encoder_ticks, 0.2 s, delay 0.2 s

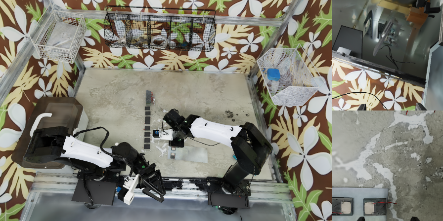R joints 54 93 57 -38 -4 -39, 181 -27 63, 7 26 -96, 100 4 9, 40. L joints -84 68 17 65 49 64, -95 -4 274, -69 -70 16, -30 8 -95, 43. Camera -169 -16 926, 52 3 -85, 9 -100 2
2657,3112,2694,1620,1998,1607,40,1088,2821,2242,2791,2607,2776,43

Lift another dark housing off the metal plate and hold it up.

2667,3197,2700,1617,2010,1623,39,1088,2821,2242,2791,2607,2776,43
